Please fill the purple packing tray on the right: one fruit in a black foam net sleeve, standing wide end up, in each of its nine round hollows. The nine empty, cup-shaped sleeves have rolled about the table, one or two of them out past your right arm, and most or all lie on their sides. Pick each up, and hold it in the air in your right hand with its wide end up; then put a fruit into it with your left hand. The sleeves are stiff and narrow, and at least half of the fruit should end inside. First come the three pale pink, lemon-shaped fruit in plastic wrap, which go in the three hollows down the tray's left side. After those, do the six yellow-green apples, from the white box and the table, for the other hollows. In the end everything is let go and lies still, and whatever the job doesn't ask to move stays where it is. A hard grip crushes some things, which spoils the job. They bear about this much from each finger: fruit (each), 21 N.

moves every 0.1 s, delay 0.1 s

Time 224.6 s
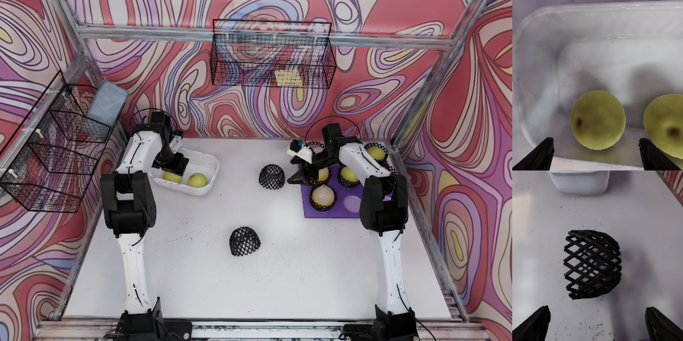C552 R540700412423563511519506598088 L434699413495596526596512474080

R495492498502498505500
R496489499502499505500
R497489499502499504500
R497490498501499504500
R497491497501499504500
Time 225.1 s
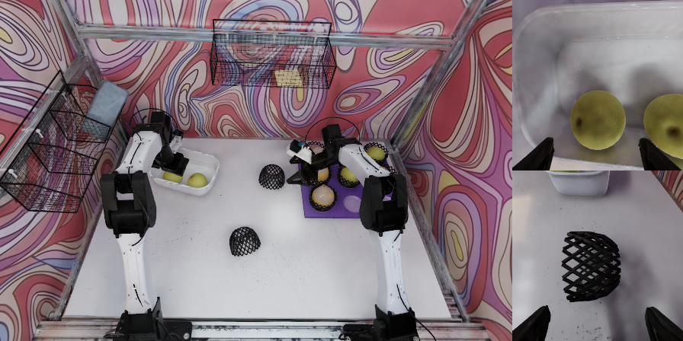C552 R540701412422562511518505598088 L434700413495596526596512474080

R497490497501499504500
R498491497501499503500
R499489499
R499488500
R500489500
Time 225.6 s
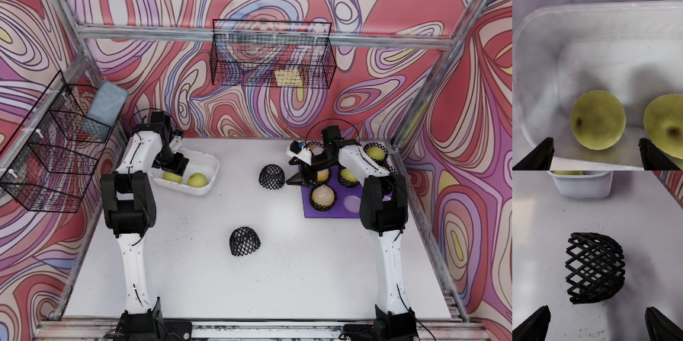C552 R539701411421560510517506598088 L434700413495596526596512474080

R500491500
R500495500
hold
R501504500
R501504500
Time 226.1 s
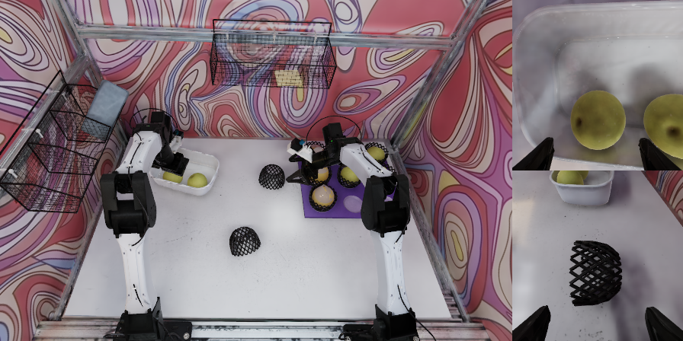C552 R539698412420559511517504599088 L434700413495596526596512474080

R501504500
R501504500
R501504500
R501504500
R501504500
R501504500
R501504500
R500503500
R500503500
R500503500
R498505501
R495508502
R488513504
R480518507501501500500
R475524506
R473529505499501499500
R480528504
R487525505498502498500
